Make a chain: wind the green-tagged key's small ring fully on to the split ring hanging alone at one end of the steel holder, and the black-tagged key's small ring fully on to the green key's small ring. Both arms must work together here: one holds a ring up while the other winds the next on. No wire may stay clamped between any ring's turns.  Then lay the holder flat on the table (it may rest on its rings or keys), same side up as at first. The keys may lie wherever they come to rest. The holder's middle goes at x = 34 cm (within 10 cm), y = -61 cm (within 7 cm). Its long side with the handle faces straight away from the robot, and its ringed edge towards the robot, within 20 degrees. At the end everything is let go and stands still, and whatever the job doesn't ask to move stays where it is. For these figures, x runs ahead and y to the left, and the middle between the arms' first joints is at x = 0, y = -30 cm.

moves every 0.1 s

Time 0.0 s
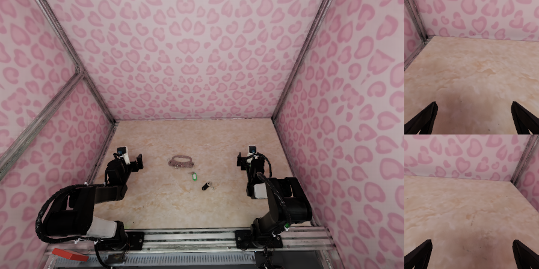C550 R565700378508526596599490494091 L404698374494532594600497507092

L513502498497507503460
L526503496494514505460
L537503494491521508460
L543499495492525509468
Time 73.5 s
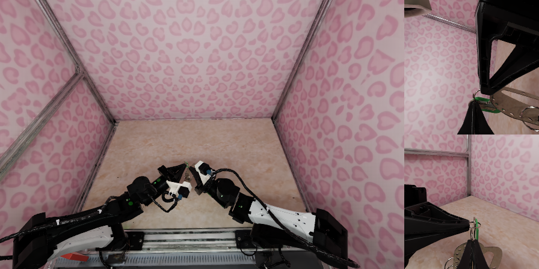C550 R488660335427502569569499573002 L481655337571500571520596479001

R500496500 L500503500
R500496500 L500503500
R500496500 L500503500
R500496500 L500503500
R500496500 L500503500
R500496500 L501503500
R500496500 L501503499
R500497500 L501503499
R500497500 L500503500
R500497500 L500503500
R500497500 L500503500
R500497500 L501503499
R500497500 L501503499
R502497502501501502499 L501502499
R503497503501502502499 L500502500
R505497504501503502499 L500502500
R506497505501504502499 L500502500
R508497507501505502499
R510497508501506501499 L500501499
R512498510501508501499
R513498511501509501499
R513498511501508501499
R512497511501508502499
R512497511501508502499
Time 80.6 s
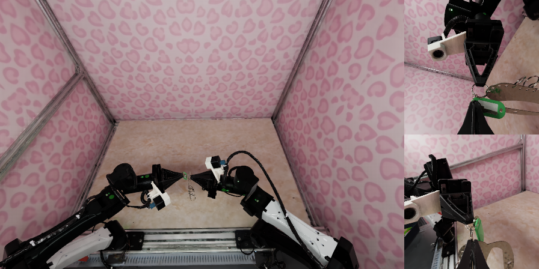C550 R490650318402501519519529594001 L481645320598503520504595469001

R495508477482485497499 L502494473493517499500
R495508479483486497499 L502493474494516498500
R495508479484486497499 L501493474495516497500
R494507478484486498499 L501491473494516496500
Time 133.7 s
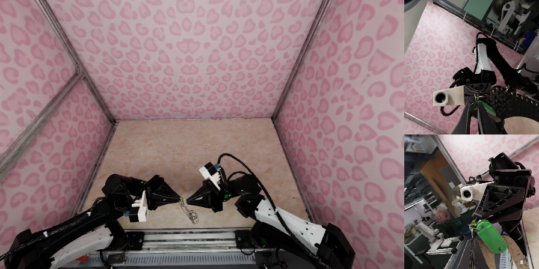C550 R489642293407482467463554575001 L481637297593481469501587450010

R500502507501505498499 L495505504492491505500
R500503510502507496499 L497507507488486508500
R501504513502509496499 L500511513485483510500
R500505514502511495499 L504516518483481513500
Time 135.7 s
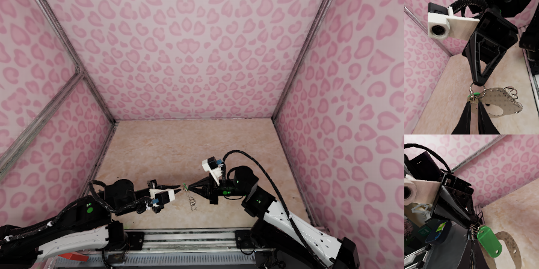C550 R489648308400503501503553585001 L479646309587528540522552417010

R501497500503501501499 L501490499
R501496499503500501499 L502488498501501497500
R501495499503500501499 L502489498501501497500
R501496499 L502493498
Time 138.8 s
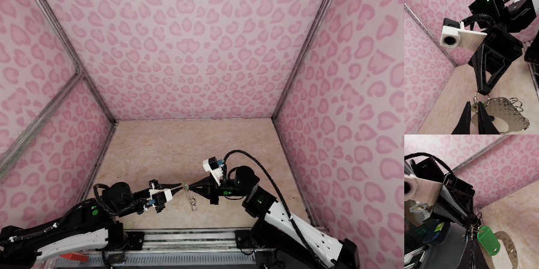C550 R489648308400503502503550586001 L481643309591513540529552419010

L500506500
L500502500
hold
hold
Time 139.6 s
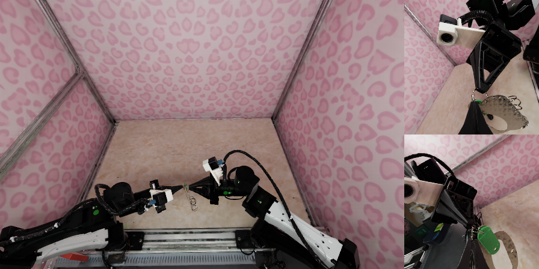C550 R489648308400503502503551586001 L481644309591513540528551419000

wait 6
L499500500500499500510
L499500500500499500510
L499501499500500500506
hold
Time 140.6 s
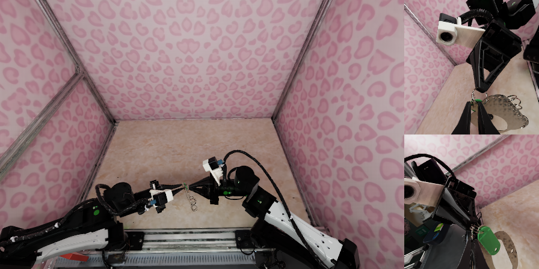C550 R489648308400503502503551586001 L481644309591514540528551419009

L500501501
L501502502
L501503503
L502502503
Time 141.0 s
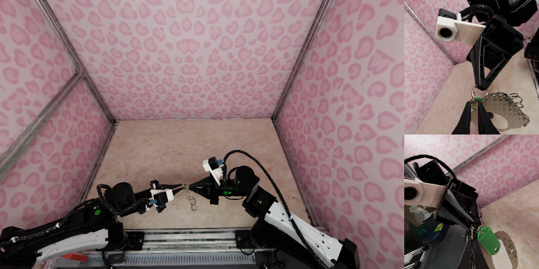C550 R489648308400503502503551586001 L481645310590514541528551419009

L502499501
L502497499
L501497499
L501497499
L501497499
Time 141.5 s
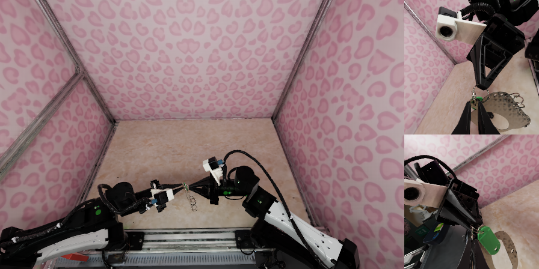C550 R489648308400503502503551586001 L481646310590514541529551419009

L501497499
L501497499
L501497499
L501497499
L501498499
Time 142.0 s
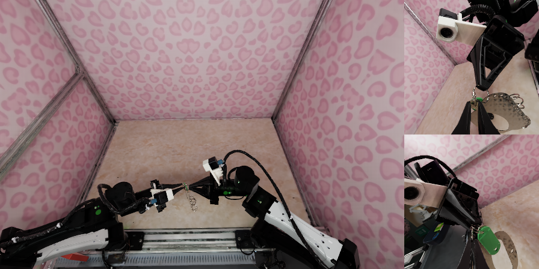C550 R489648308400503502503551586001 L481645310591513540529551419009

hold
hold
hold
hold
L500500500500500500495
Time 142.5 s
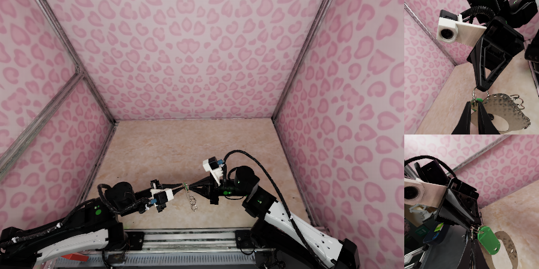C550 R489648308400503502503550586001 L482645310591513540528551419007

L500500500500500500495
L500500500500500500495
hold
hold
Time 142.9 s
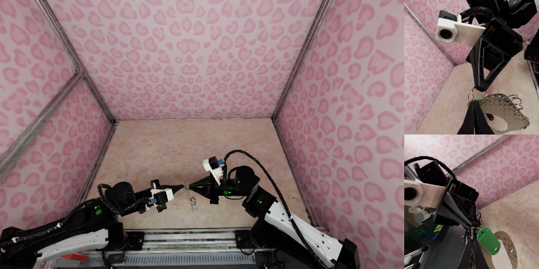C550 R489647308400503503504550586002 L482645310591513540528551419002

hold
hold
L500500500500499500506
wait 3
R499500499499499500499 L499499500505505501490
R499501499498498501499 L498498499510510501499
R500500498498497501499 L498496497515516501500
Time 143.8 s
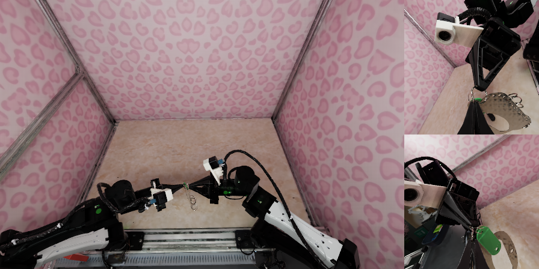C550 R489647309400503503504551586002 L481645311592512536524555420001

R501500497498496502499 L499496494517519500500
R501500495498495502499 L500497492518521501500
R501502495497495502499 L501495490519522500500
R501503495497495502499 L501494489520523500500
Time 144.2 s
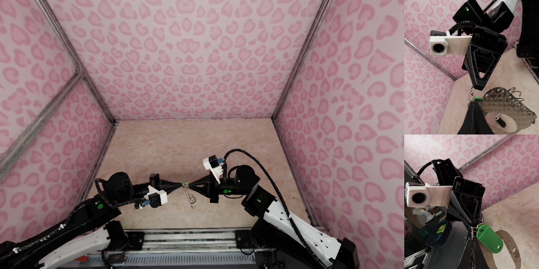C550 R489646308400500501501552585002 L481643311598507521511567427001

R501506497496495501499 L501495489520522500500
R500508497496495501499 L501496488519522501500
R501508498496496501499 L501495488519522501500
R501507498496497501499 L500493487519523501500
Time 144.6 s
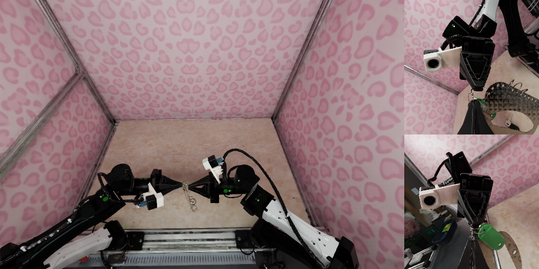C550 R489646307400499496496555583002 L482643311600506504498579439001

R501507500497498501499 L500491486519523500500
R501508501497498500499 L499493486514518500500
R500509501 L499497487508512500500
R501509502 L498499489504508500500
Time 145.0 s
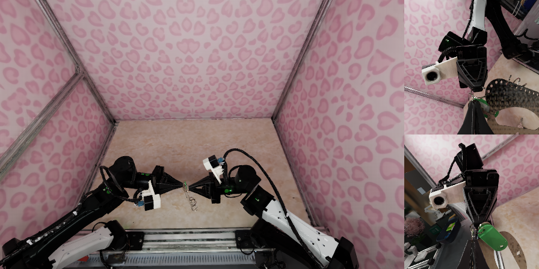C550 R489645306400496492492555583002 L482641310599506491491587451001

R500509502 L498499492501505501500
R500509504498502498499 L498499494500504501500
R500507503498502498499 L498500495499503501500
R500506503 L499499497
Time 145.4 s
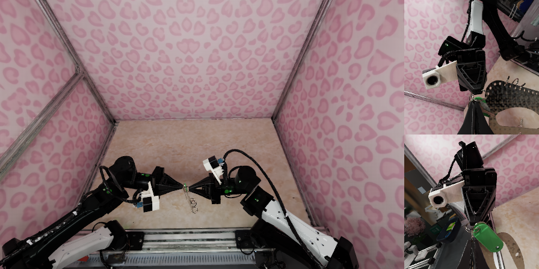C550 R490646306400496492491555583002 L482642309599506489489587452001

R500505503 L499498497
R500505504 L499498497
R500504503 L499498498
R500504503 L500498498
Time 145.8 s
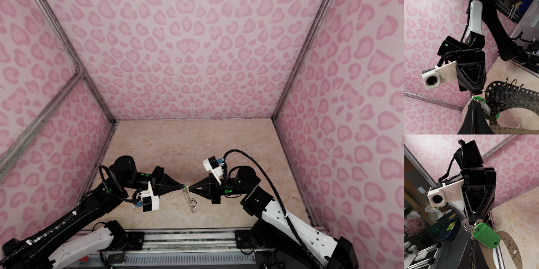C550 R490646306400497492491556583002 L482642309599507488488587451001

R500503503 L500498498
R500503503 L500498498
R500503503 L500497499
R500502503 L500497499
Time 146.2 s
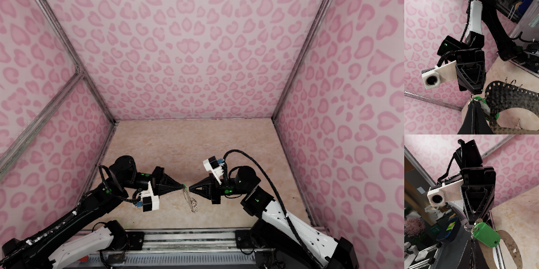C550 R490647306400497492492556582002 L482642309599507488488586451001

R500502502 L500497499
R500502502 L500498499
R500502502 L500498499
R500501501 L500497499
L500498499
L500497499
L500498499
L500498499
L500498499
L500498499
R499497492500495503499 L500494490501506497500
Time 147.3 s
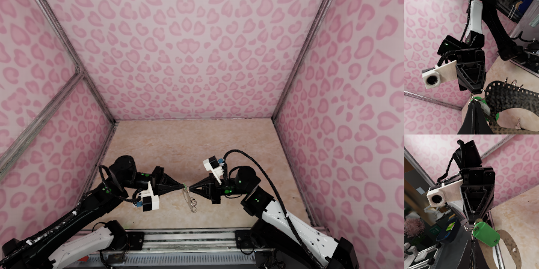C550 R490647306400497493493556582002 L482642309599507488488586451001

R498494483500489506499 L500490481501511494500
R498494483500489506499 L500491481501511494500
R498494479499486506499 L500491477501513493500
R498496477498485506499 L500493475500514492500
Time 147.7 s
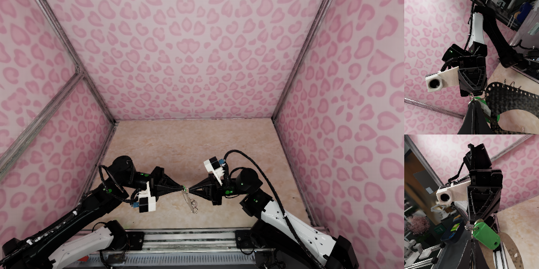C550 R490644303401491488485553583002 L482639306598503482489587452001

R498497476498484505499 L500495474500514493500
R498499481497487503499 L500496479500511495500
R498498484498489503499 L500496481501510495500
R498500485497490502499 L500498484500508496500
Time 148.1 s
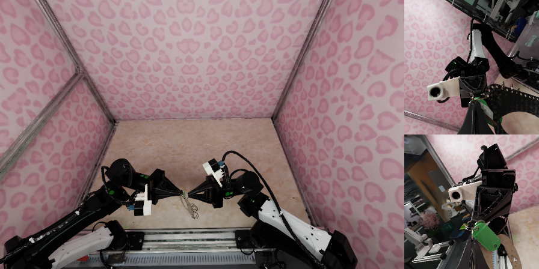C550 R489641298404484477472551581002 L482636301596496472490588454001

R498502485497490501499 L501500484500508496500
R498502485497490501499 L501501485499508497500
R498503486497490501499 L501501485499508497500
R498503486497490500499 L501502486499507497500
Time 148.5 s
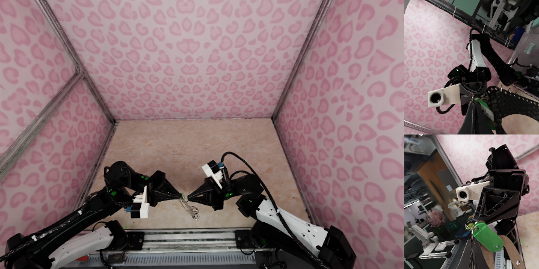C550 R489640295407480470464550579002 L482635298593493465490589455001

R498504489497491499499 L501503489499505498500
R499505492497493498499 L501504492499504499500
R499507495497495498499 L502505495
R499508495497496497499 L502507496
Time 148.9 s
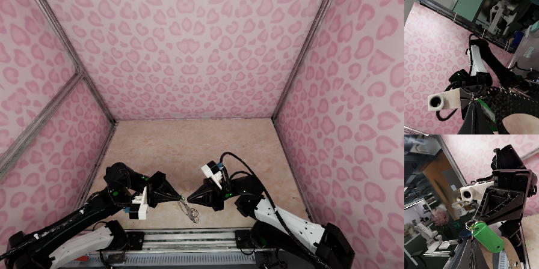C550 R489639294408478467461549578002 L482634296592491462491589455001

R498508496498496497499 L501507496
R498508496498496496499 L501507497
R498507497498497497499 L501506498
R499505498498498498499 L501504499
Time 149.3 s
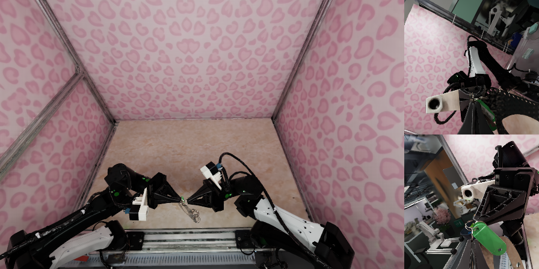C550 R489640293409479465460550577002 L482635295592491461490589455001

R499504499 L501503500
R499503500 L501502501
R499502500
R499501501
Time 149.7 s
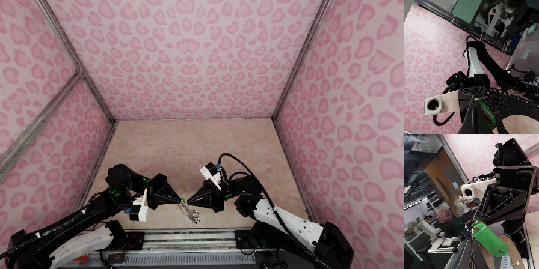C550 R489641292409480464459551575002 L482636295591491460489589455001

hold
hold
hold
hold
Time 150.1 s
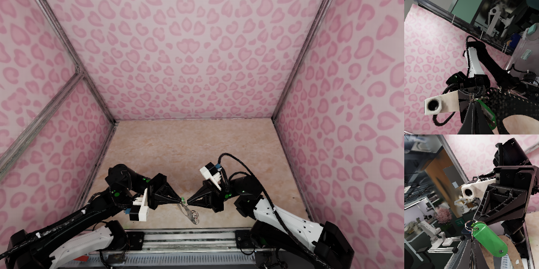C550 R489641292409480464459551575001 L482636295591491460489589455001

hold
hold
hold
hold
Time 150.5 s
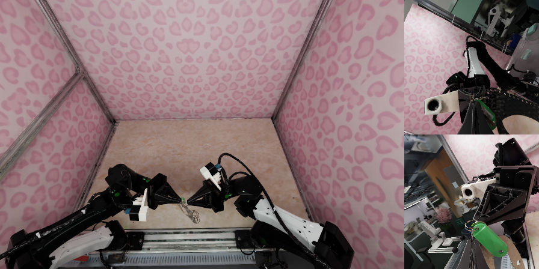C550 R489641292409480464459552575002 L483636295591491461489588455001

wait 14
R500499500 L500500501
hold
R500498500
R500498500
R500498500
R500498500
R500498500
R501498501
R501497501
R501497500
R500498499
R501497499 L499500502
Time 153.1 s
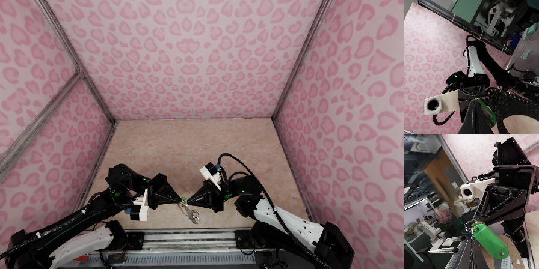C550 R489641292408480465460553575001 L483636295592491461489588454001

R501496500 L499501502
R501496500
R501497499
R501496498
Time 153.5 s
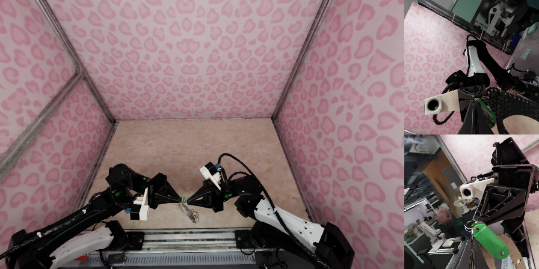C550 R489641293408481466461554575001 L483636296592491461489588454001

R501496498
R501496498
R501496498503499501499
R501496498503499501499
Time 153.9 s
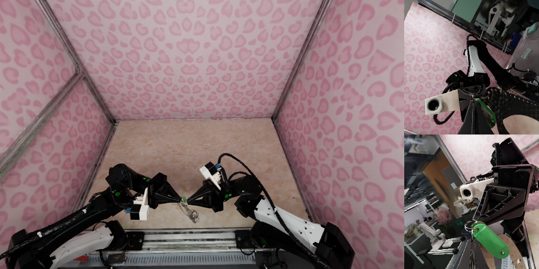C550 R489641293408481466461554575001 L482636296592491461489588455001

R501496498503499501499
R501497497502498501499
R501498497
R501498497
R501498497
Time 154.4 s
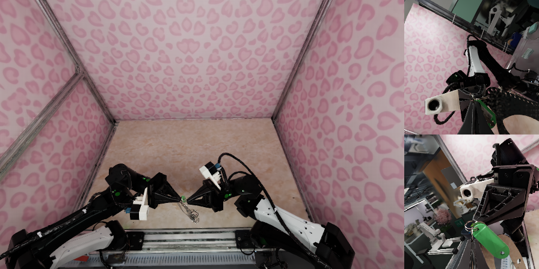C550 R489641293408481466461553575001 L482636296592491461490589455001

R501498497
R501498498
R501498498
R502497498
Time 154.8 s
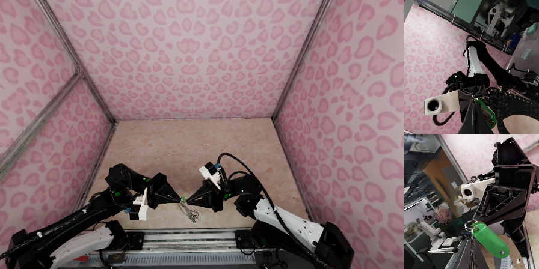C550 R489641293408481465460553575001 L482636295591491460489589455001

R502497498
R502498498
R501497498
R501498498
R501498499
R501498499
hold
R501498499
hold
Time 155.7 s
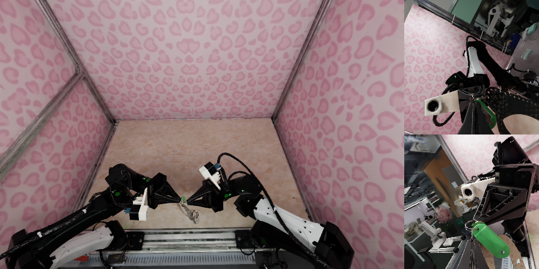C550 R489641293409481464460553575001 L482636295591491460489589455001

L500501501499499501514
L500501501499499501507
hold
R500498501 L501501502
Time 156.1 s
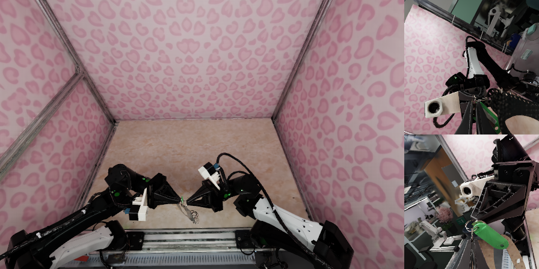C550 R489641292409482464460554574001 L482636295591491460489589455005

R501497500 L501501502
R501497500 L501501502
R500498500
R500498500
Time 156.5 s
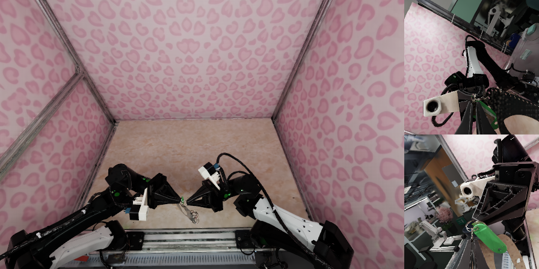C550 R489641292409482464460554574001 L482636295591491460488588454005

R500498500
R500498500
R500498501
hold
